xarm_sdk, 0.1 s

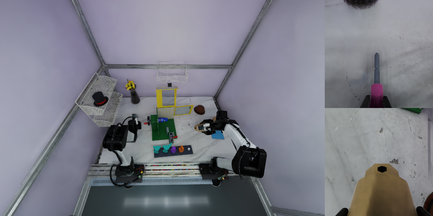R 278 -259 126, 36 45 -82, 89 9 44, 65. L 396 305 42, 88 4 -47, 4 -100 -2, 12. Camera -126 80 892, 62 -2 -78, -2 -100 1
right.set_servo_cartesian([278.0, -258.7, 125.7, 151.7, -21.9, 107.3])
right.set_gripper_position(580)
left.set_servo_cartesian([396.1, 305.3, 42.4, -177.7, -61.8, 0.1])
left.set_gripper_position(108)

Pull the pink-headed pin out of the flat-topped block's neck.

right.set_servo_cartesian([286.5, -284.8, 151.5, 152.3, -17.9, 103.7])
right.set_gripper_position(468)
left.set_servo_cartesian([418.6, 296.8, 19.9, -179.0, -65.0, -2.1])
left.set_gripper_position(0)
